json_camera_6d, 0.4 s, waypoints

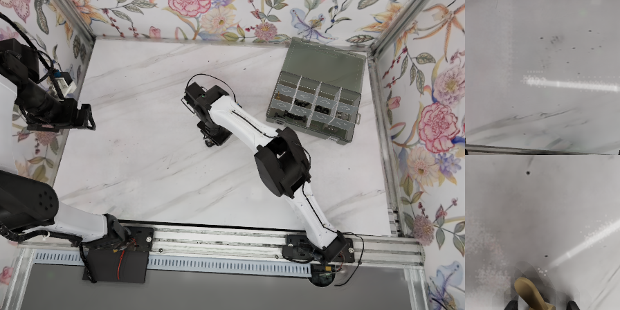R -55 -57 835, -1 32 95, 76 62 -20, 33. L -426 -75 648, 0 32 95, 100 -4 2, 95. Camera 792, 0 -31 -95
{"right": {"position": [-0.055, -0.057, 0.835], "rotation": [0.656, -0.714, 0.247, 0.755, 0.623, -0.205], "gripper": 0.033}, "left": {"position": [-0.426, -0.075, 0.648], "rotation": [-0.047, -0.946, 0.320, 0.999, -0.044, 0.017], "gripper": 0.095}}

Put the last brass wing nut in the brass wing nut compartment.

{"right": {"position": [-0.055, -0.058, 0.833], "rotation": [0.656, -0.714, 0.246, 0.755, 0.624, -0.202], "gripper": 0.030}, "left": {"position": [-0.426, -0.075, 0.648], "rotation": [-0.048, -0.946, 0.321, 0.999, -0.045, 0.016], "gripper": 0.095}}
